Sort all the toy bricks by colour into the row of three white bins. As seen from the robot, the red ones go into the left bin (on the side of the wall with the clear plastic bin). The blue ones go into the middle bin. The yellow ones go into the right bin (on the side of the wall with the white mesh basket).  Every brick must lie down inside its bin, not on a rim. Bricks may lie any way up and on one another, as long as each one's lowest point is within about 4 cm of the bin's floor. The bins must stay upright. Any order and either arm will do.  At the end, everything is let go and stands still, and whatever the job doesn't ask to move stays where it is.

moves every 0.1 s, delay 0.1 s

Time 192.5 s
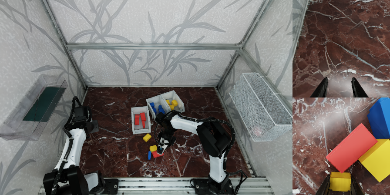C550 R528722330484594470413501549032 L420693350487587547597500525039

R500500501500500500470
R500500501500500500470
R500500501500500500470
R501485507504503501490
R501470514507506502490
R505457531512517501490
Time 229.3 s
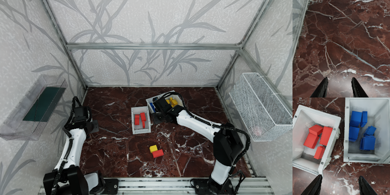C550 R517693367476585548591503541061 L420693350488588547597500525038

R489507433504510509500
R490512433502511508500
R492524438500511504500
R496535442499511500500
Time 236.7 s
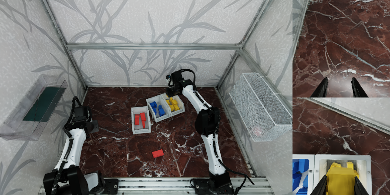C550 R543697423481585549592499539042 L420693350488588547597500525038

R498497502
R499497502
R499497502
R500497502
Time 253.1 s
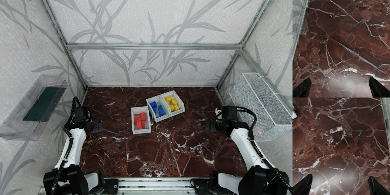C550 R604692354509588547599499483092 L420693350487588546597501525092

L500497501
L500497500
hold
hold
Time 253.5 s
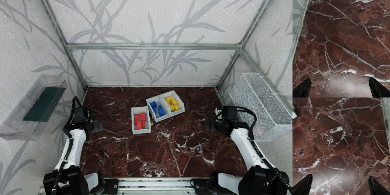C550 R604692354509588547599499483092 L420693350487587547597501525092

hold
hold
hold
hold
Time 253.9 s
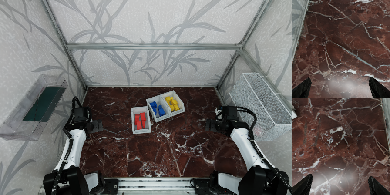C550 R604692354509588547599499483092 L420693350487587548597501525092

hold
hold
hold
hold
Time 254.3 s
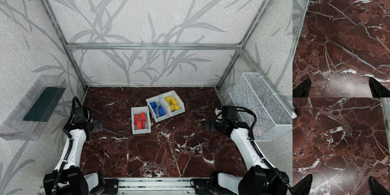C550 R604692354509588547599499483092 L420693350487587548597501525092

hold
hold
hold
hold
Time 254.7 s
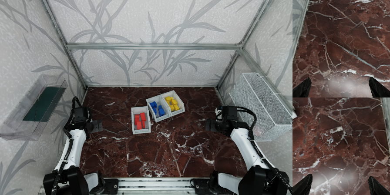C550 R604692354509588547599499483092 L420693350487587548597501525092

done
